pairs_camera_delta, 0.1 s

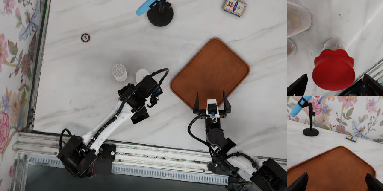R 259 -2 1207, -2 -98 22, 98 -6 -19, 93. L -39 38 1225, -2 11 99, 46 88 -9, 93. Camera 1333, 1 -9 -100

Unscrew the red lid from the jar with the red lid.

R: rotation rx=-0.1 ry=+0.1 rz=+0.0 | L: position x=+1 y=-2 z=+5 rotation rx=+1.2 ry=+0.7 rz=+0.2 grip=-4
